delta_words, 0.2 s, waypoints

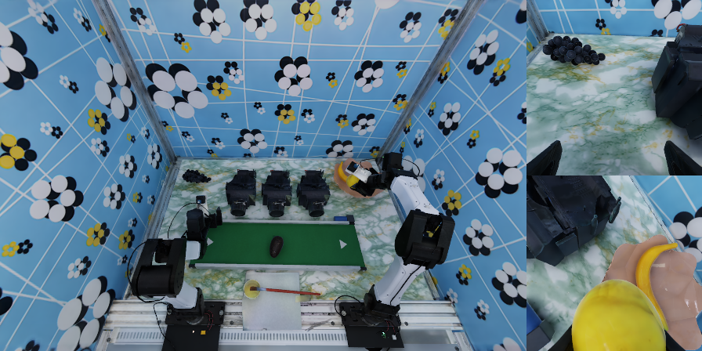R 409 772 577, -31 79 53, 58 -29 76, 54. L -240 850 486, -2 44 90, 100 -2 3, 93. Camera 923, 0 78 62, 100 0 0

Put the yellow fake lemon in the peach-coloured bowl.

R right 70 away 120 tipaway 7 cw 15 tipleft 3 close 40 L right 0
